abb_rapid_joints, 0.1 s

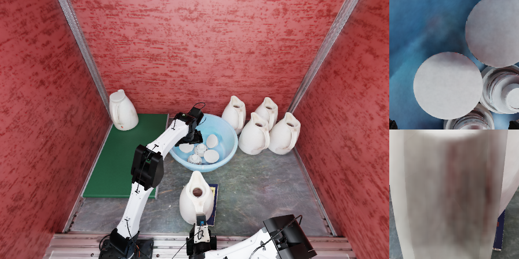R joints 104 112 77 -71 54 109, 59 24 111, 83 4 -55, 6 -100 2, 23. L joints -29 134 127 -68 -10 -39, 462 70 114, 32 2 -95, 17 -99 4, 89. Camera -125 66 867, 67 -3 -74, -2 -100 3
T_ROB_R: MoveAbsJ [104.1,111.6,76.7,-71.3,54.1,108.9], vmax, fine, tool0;
T_ROB_R: g_MoveTo 23.3;
T_ROB_L: MoveAbsJ [-29.3,133.7,127.5,-67.7,-9.6,-38.6], vmax, fine, tool0;
T_ROB_L: g_MoveTo 88.7;

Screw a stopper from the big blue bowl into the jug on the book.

T_ROB_R: MoveAbsJ [104.0,111.0,76.4,-70.9,53.8,108.4], vmax, fine, tool0;
T_ROB_R: g_MoveTo 0.0;
T_ROB_L: MoveAbsJ [-28.7,136.5,129.2,-67.7,-10.0,-38.4], vmax, fine, tool0;
T_ROB_L: g_MoveTo 89.7;
